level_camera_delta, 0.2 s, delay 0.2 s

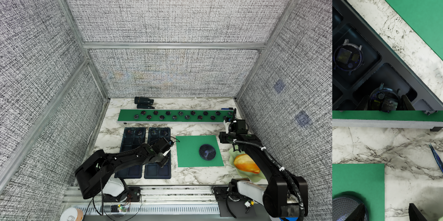R 370 770 430, 0 84 55, 100 0 1, 52. L -14 844 320, 27 93 26, 72 -1 -69, 36. Camera 885, 0 77 64, 100 -1 0

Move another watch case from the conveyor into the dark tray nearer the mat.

R500500500500500500501 L500495503503498500490
